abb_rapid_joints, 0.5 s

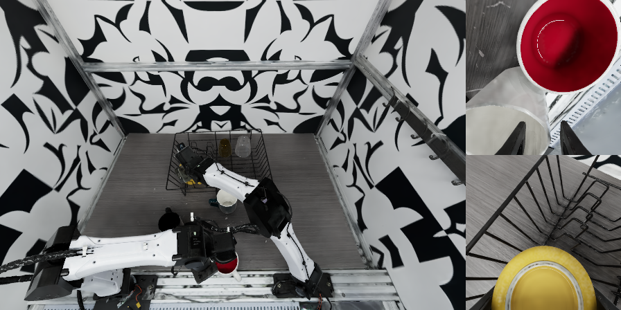R joints 49 132 112 -28 11 9, 426 130 108, 57 37 -73, 56 -83 2, 81. L joints -79 92 71 -70 1 -19, 50 33 108, -2 1 -100, -87 -50 1, 34. Camera -52 -56 802, 62 -1 -78, -1 -100 1
T_ROB_R: MoveAbsJ [49.1,131.8,112.0,-28.3,11.0,9.4], vmax, fine, tool0;
T_ROB_R: g_MoveTo 81.2;
T_ROB_L: MoveAbsJ [-79.3,91.6,71.4,-69.8,0.7,-18.7], vmax, fine, tool0;
T_ROB_L: g_MoveTo 34.3;

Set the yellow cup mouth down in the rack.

T_ROB_R: MoveAbsJ [48.9,130.0,107.5,-24.5,10.0,9.3], vmax, fine, tool0;
T_ROB_R: g_MoveTo 57.8;
T_ROB_L: MoveAbsJ [-79.3,91.9,68.6,-66.1,1.1,-19.1], vmax, fine, tool0;
T_ROB_L: g_MoveTo 33.9;
